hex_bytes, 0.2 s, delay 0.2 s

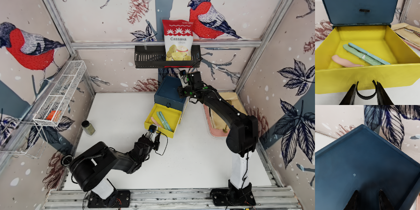R 139 648 664, -30 62 72, 92 1 38, 33. L -6 767 433, 44 27 85, 89 0 -46, 29. Camera 884, 0 77 64, 100 0 0

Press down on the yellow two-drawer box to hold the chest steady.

7B48038388038027FFA77800800800800800800DEA
